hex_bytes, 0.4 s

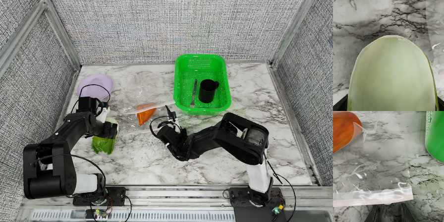R 4 850 475, -15 59 79, 98 0 19, 26. L -299 811 448, 6 94 34, 99 0 -17, 91. Camera 863, -2 83 56, 100 3 0

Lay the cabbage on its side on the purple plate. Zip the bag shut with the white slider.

81A7F77FA80D81F81AB558007FD8008027F17FD001
